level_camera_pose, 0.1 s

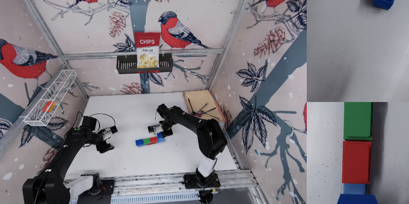R 49 788 399, -23 97 -6, -22 1 98, 31. L -275 745 325, 41 88 22, 48 -1 -88, 73. Camera 871, -1 75 66, 100 2 0
R512697350477597494478501598031 L431686331541588522548499412073

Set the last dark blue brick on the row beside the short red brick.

R513696349475597494478501597020 L431686331541588522548499412074
